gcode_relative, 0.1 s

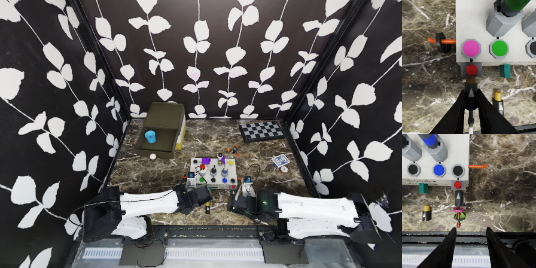R 110 -133 125, 41 0 -91, 0 -100 0, 51. L 161 98 70, 49 -7 -87, -5 -100 5, 22. Camera -118 68 886, 63 -1 -77, 0 -100 1

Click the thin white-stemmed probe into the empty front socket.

T1 G91 G1 X0.0 Y0.0 Z0.0 A0.0 B0.0 C0.0 S51.7
T2 G91 G1 X1.4 Y-0.2 Z0.6 A-0.1 B-0.2 C0.2 S11.6
